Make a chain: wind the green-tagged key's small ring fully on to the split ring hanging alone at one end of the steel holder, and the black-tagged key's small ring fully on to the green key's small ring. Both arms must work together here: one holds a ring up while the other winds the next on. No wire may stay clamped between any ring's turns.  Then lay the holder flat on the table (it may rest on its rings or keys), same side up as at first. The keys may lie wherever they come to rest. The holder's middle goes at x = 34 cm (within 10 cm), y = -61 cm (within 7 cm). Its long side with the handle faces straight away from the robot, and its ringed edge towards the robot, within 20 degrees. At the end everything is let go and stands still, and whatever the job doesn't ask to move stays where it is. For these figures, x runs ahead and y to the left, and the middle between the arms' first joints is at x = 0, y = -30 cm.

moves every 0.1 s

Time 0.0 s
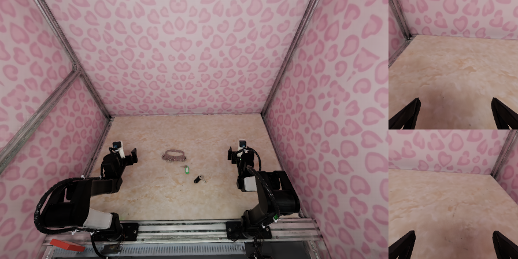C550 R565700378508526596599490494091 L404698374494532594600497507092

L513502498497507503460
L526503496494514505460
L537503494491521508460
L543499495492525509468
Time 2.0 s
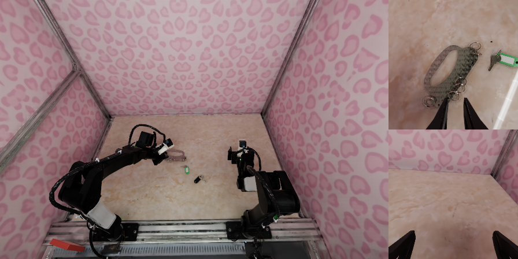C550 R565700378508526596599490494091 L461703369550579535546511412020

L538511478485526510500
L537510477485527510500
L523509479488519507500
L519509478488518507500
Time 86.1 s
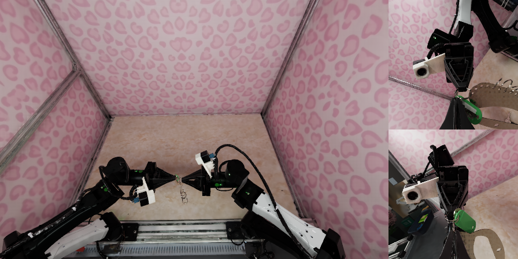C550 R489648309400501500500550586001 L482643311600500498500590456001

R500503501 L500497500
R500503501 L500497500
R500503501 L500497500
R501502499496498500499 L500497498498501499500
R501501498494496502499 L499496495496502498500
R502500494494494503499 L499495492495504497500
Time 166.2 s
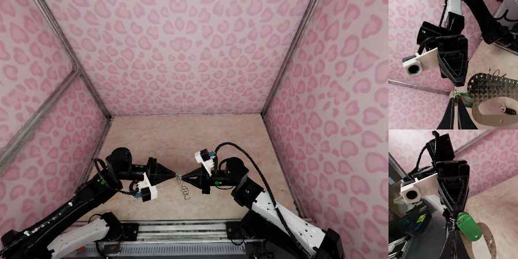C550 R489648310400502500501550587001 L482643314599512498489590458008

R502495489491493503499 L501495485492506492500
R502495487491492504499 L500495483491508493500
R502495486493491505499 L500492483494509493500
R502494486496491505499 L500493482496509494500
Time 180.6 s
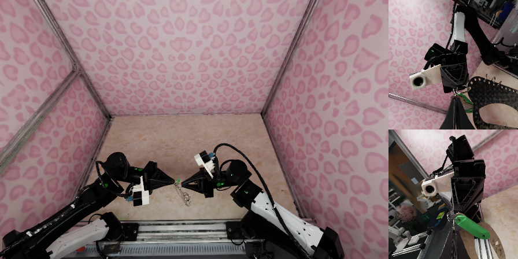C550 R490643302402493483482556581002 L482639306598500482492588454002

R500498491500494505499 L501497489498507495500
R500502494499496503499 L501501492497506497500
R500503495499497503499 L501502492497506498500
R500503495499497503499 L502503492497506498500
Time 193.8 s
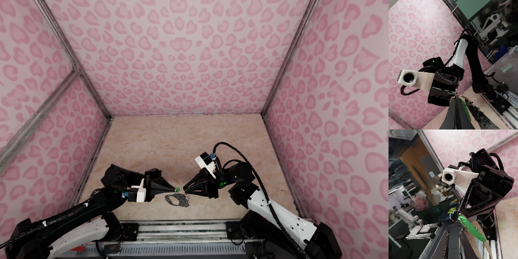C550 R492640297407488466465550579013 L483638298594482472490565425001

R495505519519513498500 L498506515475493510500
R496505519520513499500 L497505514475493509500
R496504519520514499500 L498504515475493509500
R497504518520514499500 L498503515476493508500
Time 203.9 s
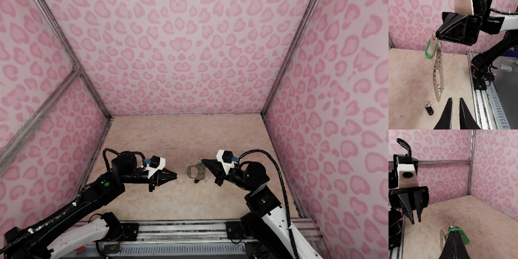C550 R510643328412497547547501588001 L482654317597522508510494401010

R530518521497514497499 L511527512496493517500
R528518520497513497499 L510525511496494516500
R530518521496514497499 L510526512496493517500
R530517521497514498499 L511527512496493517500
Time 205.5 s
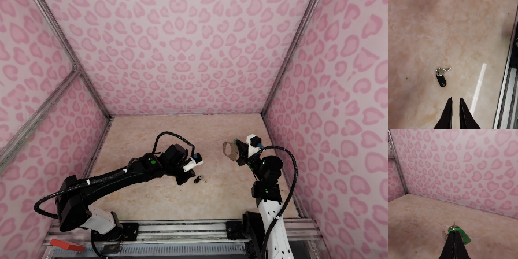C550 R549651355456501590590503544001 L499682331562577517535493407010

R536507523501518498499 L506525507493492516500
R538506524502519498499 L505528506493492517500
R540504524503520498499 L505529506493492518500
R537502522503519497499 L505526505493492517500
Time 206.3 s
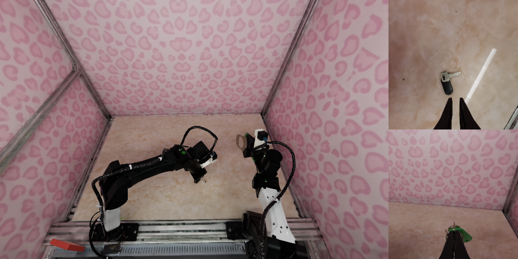C550 R565656367482503598598503518001 L509696339533593515547497412010

R505494499503503498499 L493518497494494513500
R504495499502502498499 L493516496495495512500
R503496499502502498499 L496515498495495511500
R502498499 L495517497495495512500
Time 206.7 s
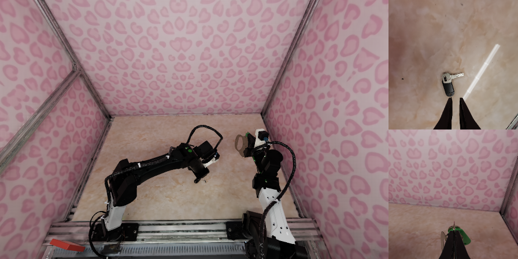C550 R566655367484502599599501516001 L510699341526596514550499413010

L494516496495495511500
L493515495495496511500
R500502500 L493514495495496511500
R499502500 L493513495496496510500
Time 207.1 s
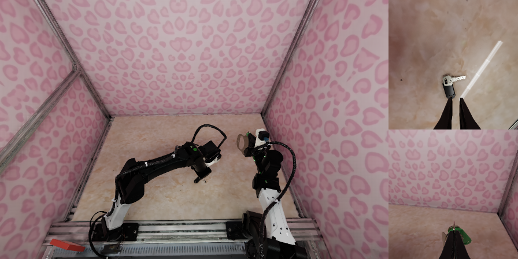C550 R566655367485501599599500515001 L511701342521597512552500414010

R499502500 L492512494496497509500
R499502500 L490510492496497507500
R499502500 L491508492497497506500
R500502500 L491507493497498505500
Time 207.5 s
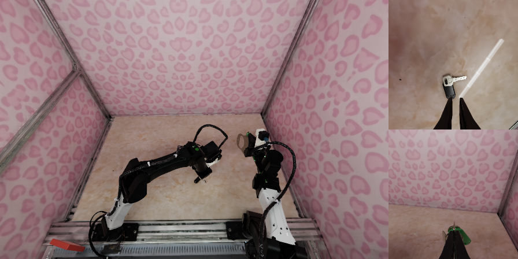C550 R566655367485501599599500515001 L511702342518598512553500415010

R500502500 L492507493497498505500
R500502500 L492507493497498505500
R499502500 L493507494498498505500
R499502500 L495506496498499504500
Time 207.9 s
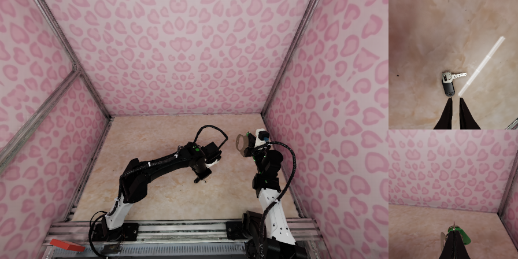C550 R566655367485501599599500515001 L510703340514598510554501416010

R499502500 L497504498
R500502500
R500502500
L501498501
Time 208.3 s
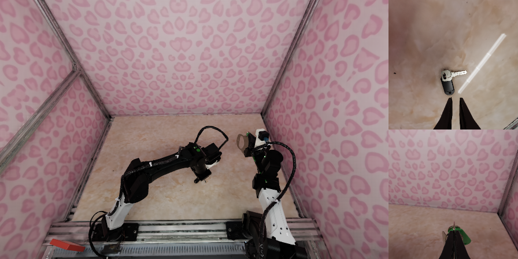C550 R566655367485501599599500515001 L509704340512599509554501416010

L501498501
hold
hold
hold
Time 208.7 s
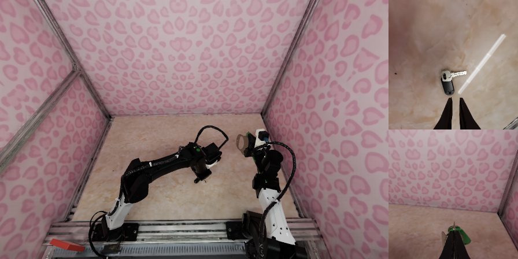C550 R566655367485501599599500515001 L509703340513599509554501416010

hold
hold
hold
hold
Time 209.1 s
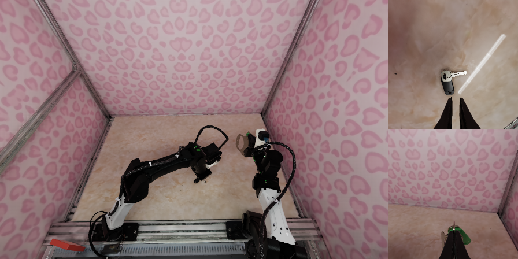C550 R566655367485501599599500515001 L509703340513599509554501416010

hold
hold
hold
hold
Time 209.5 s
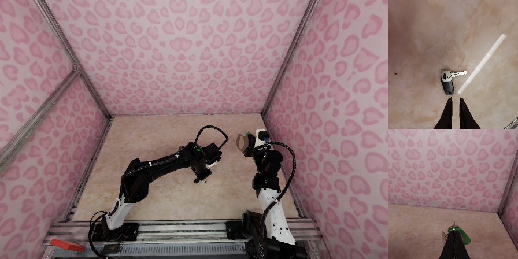C550 R566655367485501599599500515001 L509703340513599509554501416010

hold
hold
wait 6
L500509502
L500517504
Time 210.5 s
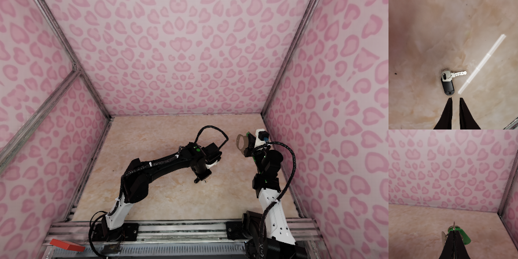C550 R566655367485501599599500515001 L510703340513599509554501416010

L500522505
L500521503
L500520503
L500518503
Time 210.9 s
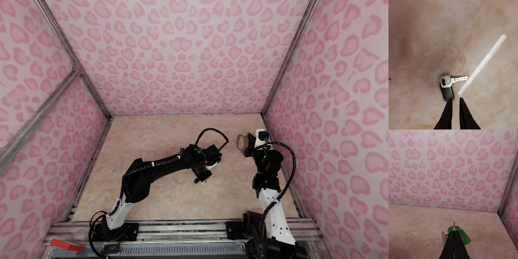C550 R566655367485501599599500515001 L510708340513599509554501416010

L499517503
L499518504
L499518504
L498518504
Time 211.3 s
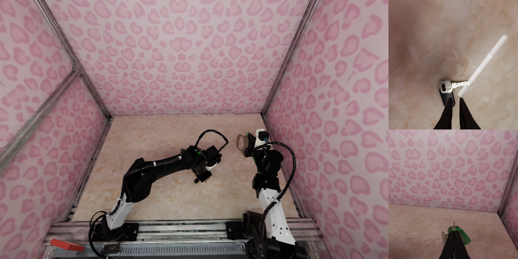C550 R566655367485501599599500515001 L511710341513599510554501416010

L498517503
L498514502
L498511501
L497510501
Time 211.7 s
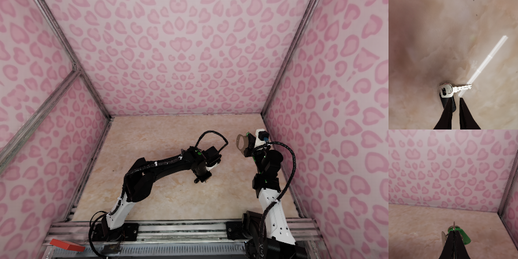C550 R566655367485501599599500515001 L511713342513599510554501416010

L497509501
L497509500
L497509500
L497508500
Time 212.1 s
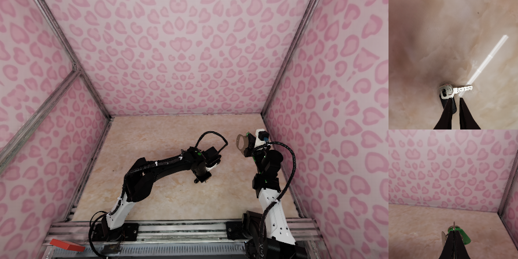C550 R566655367485501599599500515001 L510714342513599509554501416010

L498505500
hold
hold
hold
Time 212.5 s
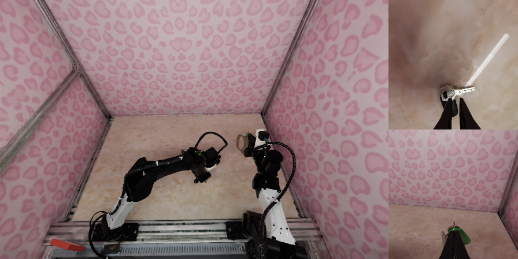C550 R566655367485501599599500515001 L510715342513599509554501416010

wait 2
L500501500
L500502501500501499500
L500503501500502499500
L500503501500503500500
L502501502500503499500
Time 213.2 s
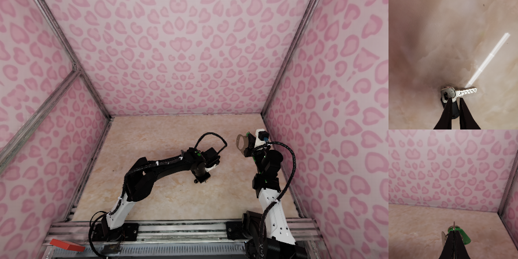C550 R566655367485501599599500515001 L509716342512599509552501415010

L502502502500504499500
L502503502
L502504501
L501505500
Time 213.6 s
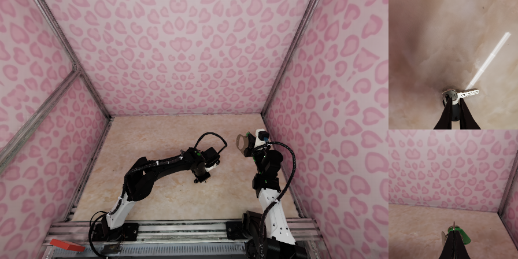C550 R566655367485501599599500515001 L510717343513599510550502413010

L501506499
L501506499
L502506500
L501506500
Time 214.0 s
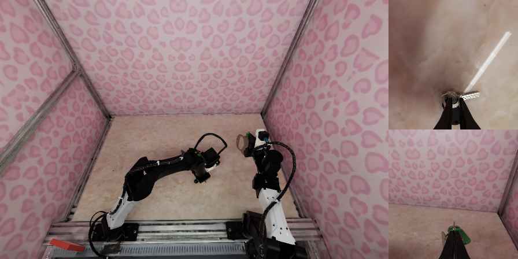C550 R566655367485501599599500515001 L510718343513599510550502413010

L501506499
L501506499
L501506499
L500507499
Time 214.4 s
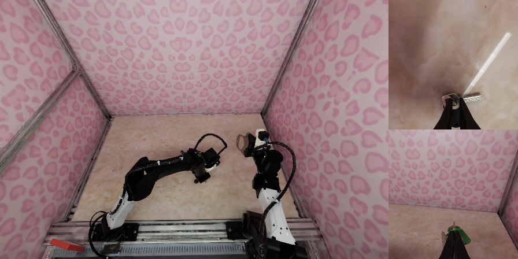C550 R566655367485501599599500515001 L510719343514599510550502413010

L500508498
L500500500500500500500
L500500500
L500499499
hold
hold
L500499499
L500500500
L500500500500500500500
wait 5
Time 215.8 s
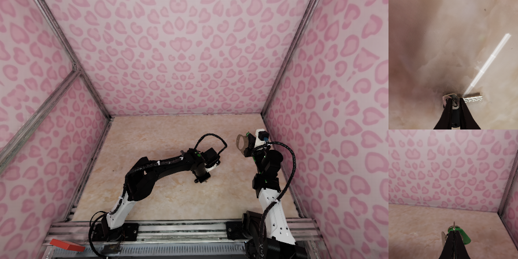C550 R566655367485501599599500515001 L510719343514598510550502413010

L500500500500500500495
L500500500500500500495
L500500500500500500495
L500500500500500500495
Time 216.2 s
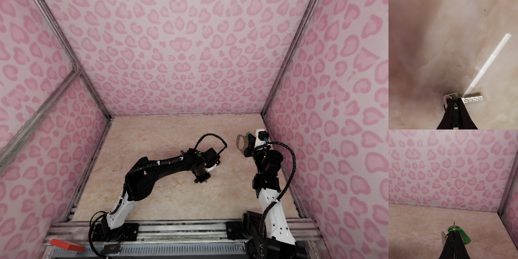C550 R566655367485501599599500515001 L510718343514598510550502413005

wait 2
L500498500493500496507
L499496501486500492500
L499495501479500488500
L500495500476500486500
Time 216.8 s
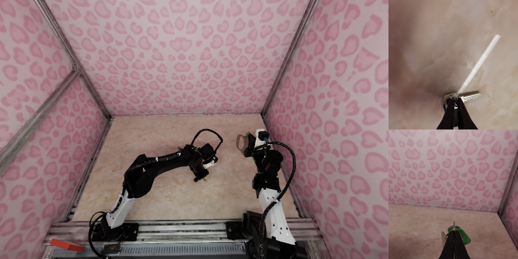C550 R566655367485501599599500515001 L509718346521598499551488415006

L503495496475501485500
L505495492474503484500
L506494490473503483500
L505494490473503483500
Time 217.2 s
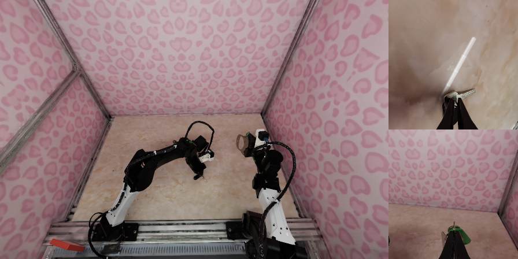C550 R566655367485501599599500515001 L509718348535591478548462421006

L503495490472503483500
L503495490472503483500
L503495489479503488500
L503496488487503493500
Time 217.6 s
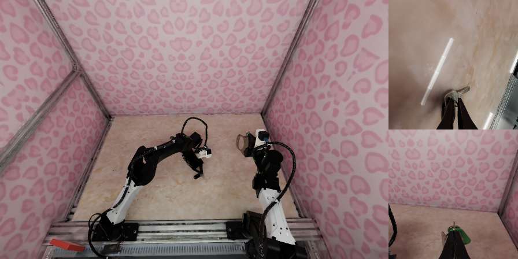C550 R566655367485501599599500515001 L509718349547579460542440431006

L502496488493502496500
L501497490495502498500
L502497491496501498500
L502497491496501498500
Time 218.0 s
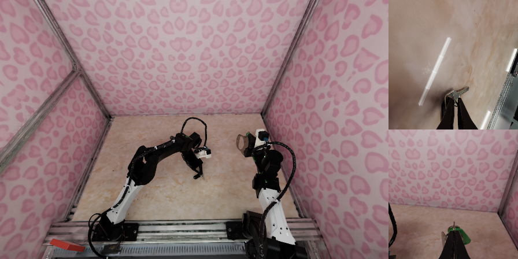C550 R566655367485501599599500515001 L509718348548577457540437433006

L502497492496501498500
L501497493497501499500
L501498495
L501499497
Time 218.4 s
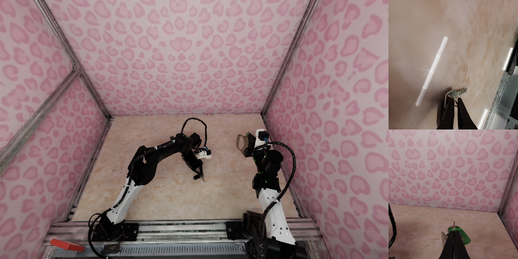C550 R566655367485501599599500515001 L509717347549575455539435435006

hold
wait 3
L500501501
L500502501
L500503501500500500514
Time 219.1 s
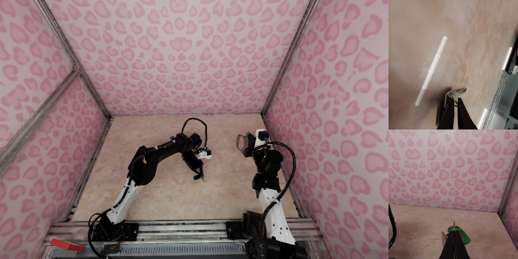C550 R566655367485501599599500515001 L509717346549574454539435435006

L500503502500500500505
L499503502506498504500
L499502503512496508495
L499500504517493512500
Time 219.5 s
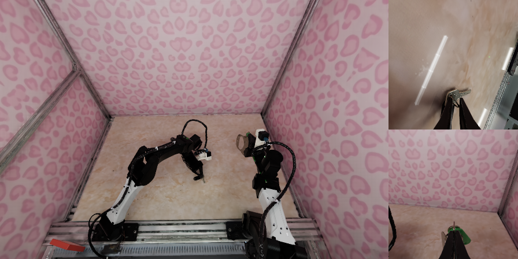C550 R566655367485501599599500515001 L509718345548575454540435435010

L499497508522492515500
L498497510524491517500
L497497514525489517500
L496496517526488517500
